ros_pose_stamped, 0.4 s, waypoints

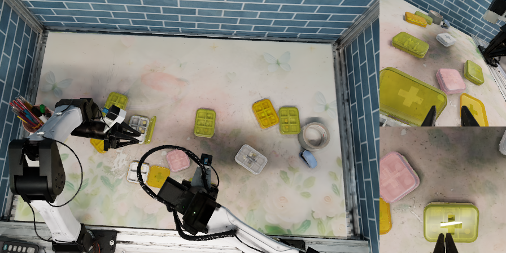R 190 -56 100, 33 -7 -94, -18 -98 1, 2. L 331 154 96, -10 -97 -20, -89 0 46, 26. Camera 174 -27 948, 23 1 -97, 5 -100 0
right_pose: {position: {x: 0.1903, y: -0.0563, z: 0.0998}, orientation: {x: 0.981, y: -0.088, z: 0.171, w: 0.019}}
right_gripper: {position: 0.0017}
left_pose: {position: {x: 0.3306, y: 0.1538, z: 0.0958}, orientation: {x: 0.641, y: -0.435, z: 0.298, w: 0.558}}
left_gripper: {position: 0.0257}

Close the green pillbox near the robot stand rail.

right_pose: {position: {x: 0.1901, y: -0.0561, z: 0.0996}, orientation: {x: 0.981, y: -0.086, z: 0.171, w: 0.019}}
left_pose: {position: {x: 0.3246, y: 0.1585, z: 0.0960}, orientation: {x: 0.646, y: -0.439, z: 0.278, w: 0.559}}
left_gripper: {position: 0.0268}
